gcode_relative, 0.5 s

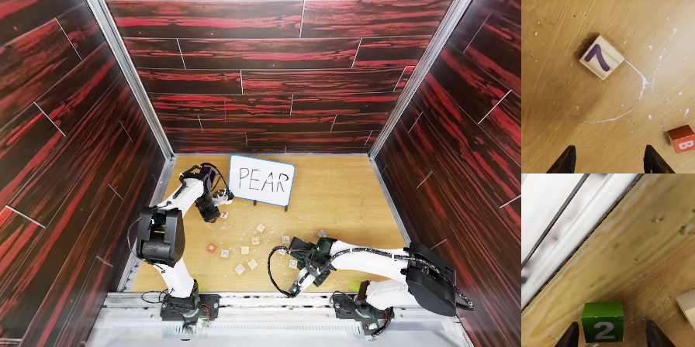R 100 -128 25, 1 0 -100, 72 69 0, 51. L 318 270 74, -1 1 -100, -84 -55 0, 52. Camera -112 55 891, 63 0 -78, 0 -100 0

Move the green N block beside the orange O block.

T1 G91 G1 X-0.1 Y0.1 Z0.4 A0.0 B0.0 C0.0 S51.8
T2 G91 G1 X0.0 Y0.0 Z0.0 A0.0 B0.0 C0.0 S51.7
